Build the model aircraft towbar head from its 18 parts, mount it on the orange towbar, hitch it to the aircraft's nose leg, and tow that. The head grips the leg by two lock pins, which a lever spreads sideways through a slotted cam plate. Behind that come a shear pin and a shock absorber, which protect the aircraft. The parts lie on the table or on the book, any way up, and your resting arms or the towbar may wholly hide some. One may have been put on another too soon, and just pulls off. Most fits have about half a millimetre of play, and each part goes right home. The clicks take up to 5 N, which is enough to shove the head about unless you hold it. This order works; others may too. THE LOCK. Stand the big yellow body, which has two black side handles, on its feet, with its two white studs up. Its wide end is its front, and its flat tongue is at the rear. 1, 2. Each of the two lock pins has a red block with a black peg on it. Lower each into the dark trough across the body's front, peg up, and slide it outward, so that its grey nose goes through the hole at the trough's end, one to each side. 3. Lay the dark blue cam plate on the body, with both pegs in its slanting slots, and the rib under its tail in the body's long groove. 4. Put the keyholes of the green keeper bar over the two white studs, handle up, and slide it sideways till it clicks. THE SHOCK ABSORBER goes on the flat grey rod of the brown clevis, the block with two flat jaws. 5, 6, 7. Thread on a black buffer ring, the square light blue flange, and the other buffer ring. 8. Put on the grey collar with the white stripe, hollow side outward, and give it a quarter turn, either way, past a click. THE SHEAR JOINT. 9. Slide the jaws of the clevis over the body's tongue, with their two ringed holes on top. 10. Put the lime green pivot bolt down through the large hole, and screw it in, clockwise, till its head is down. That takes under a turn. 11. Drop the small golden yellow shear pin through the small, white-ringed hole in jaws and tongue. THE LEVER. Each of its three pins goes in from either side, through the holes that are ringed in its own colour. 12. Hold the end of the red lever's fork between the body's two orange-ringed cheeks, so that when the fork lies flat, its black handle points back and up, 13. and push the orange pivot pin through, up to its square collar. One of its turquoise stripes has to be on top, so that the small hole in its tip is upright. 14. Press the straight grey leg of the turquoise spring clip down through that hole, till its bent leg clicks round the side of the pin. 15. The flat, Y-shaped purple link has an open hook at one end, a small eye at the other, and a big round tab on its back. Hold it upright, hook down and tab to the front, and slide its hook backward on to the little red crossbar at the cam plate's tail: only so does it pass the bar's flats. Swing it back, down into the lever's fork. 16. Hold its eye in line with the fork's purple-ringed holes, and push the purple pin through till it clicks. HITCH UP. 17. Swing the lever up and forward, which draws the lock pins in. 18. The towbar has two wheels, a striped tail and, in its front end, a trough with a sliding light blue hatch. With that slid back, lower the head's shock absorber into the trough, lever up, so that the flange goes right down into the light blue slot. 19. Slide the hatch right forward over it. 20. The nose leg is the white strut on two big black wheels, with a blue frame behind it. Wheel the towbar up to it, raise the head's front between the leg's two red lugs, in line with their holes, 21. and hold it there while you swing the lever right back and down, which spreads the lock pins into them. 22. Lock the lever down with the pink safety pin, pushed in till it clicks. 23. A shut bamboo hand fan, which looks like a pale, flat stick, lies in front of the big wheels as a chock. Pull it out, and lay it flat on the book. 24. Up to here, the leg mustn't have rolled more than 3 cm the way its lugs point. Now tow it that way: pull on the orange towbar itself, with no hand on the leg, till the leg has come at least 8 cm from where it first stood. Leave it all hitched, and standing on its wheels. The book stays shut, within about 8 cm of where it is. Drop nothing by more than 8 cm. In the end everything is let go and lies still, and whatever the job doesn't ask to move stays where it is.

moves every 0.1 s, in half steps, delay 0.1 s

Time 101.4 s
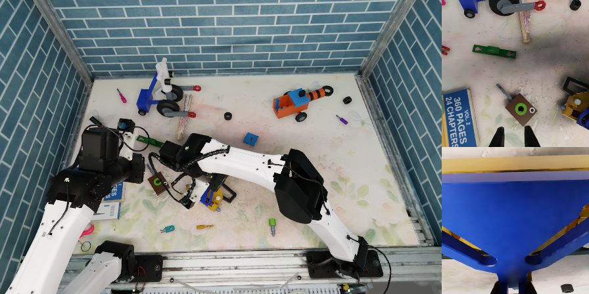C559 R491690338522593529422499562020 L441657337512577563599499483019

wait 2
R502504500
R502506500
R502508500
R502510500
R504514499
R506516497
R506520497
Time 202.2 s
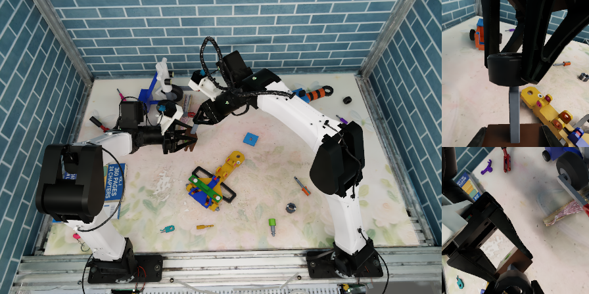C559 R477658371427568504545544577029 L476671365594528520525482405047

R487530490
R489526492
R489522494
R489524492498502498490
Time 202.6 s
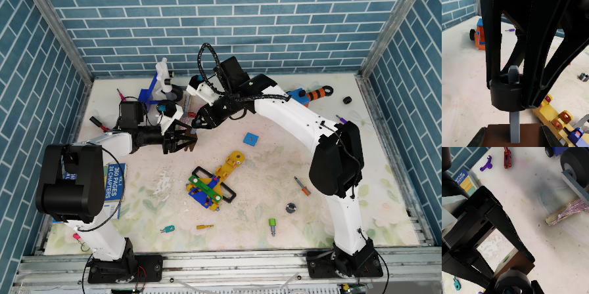C559 R476662369427568503545544578029 L476671365594528520526481405047

R489524492
R489524492
R489528492
R489526492
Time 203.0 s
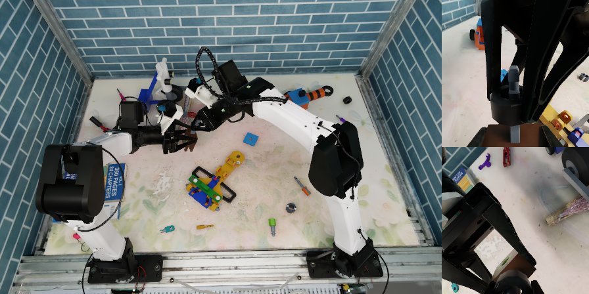C559 R475664369428569504545543578029 L476671365594528520525481405047

R493520493
R495514495
R495512495
R496510497
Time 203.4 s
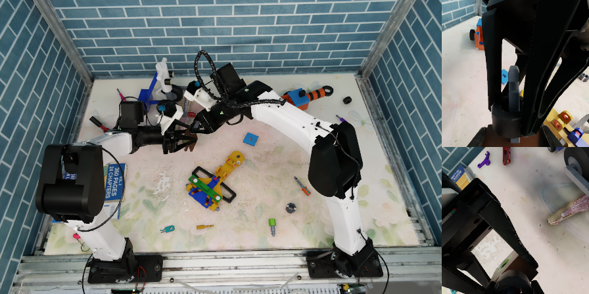C559 R474665368428569504545543578029 L476670365594528520525481405047

R496510497
R496510497
R498508498
R498506498
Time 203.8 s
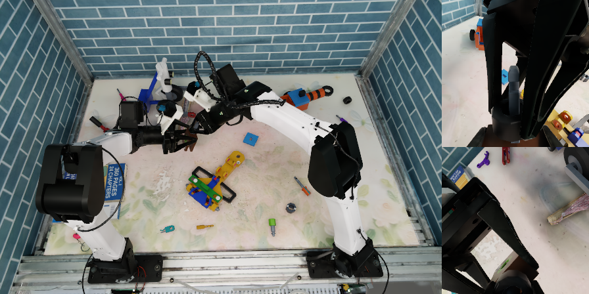C559 R474666368428569504546544577029 L476670365594528520525481405047

R498504498
hold
hold
R500502500498500500538
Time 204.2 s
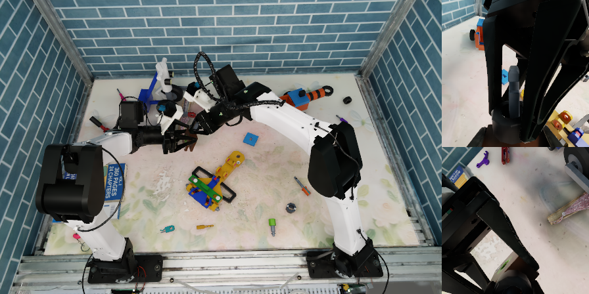C559 R474666368428569504546544577035 L476670365594528520525481405047

R500502498498498500538
R500502498498498500526
R497500494
R497500494
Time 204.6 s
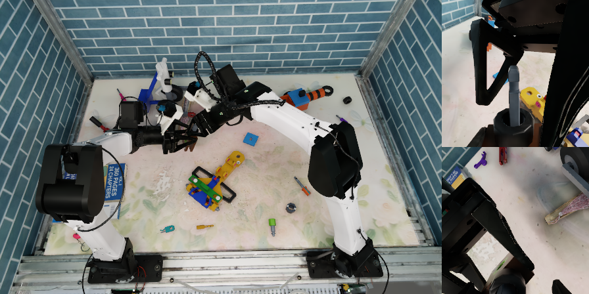C559 R474666369428569505547543577066 L476670365594527519525481405047

R497500494
R497500494
R497500494
R517486496498500500500
R540472504
R555484514493514491500
R562494519484524486500
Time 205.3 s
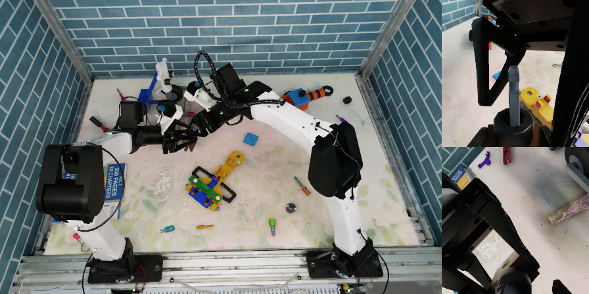C559 R475666367428570502546545576066 L476670365594527519525482405047

R564502531482534481500
R565510541481542477500
R565524543479546475500
R567538544476548470500
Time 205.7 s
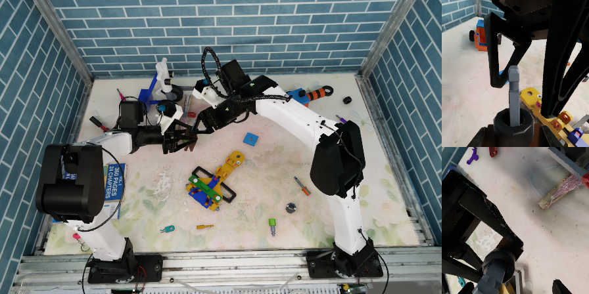C559 R482665370434575504560549563066 L476670365594528520525482405047

R569554542474550468500
R571566542472550466500
R573570539472552466500
R577568543475554464500
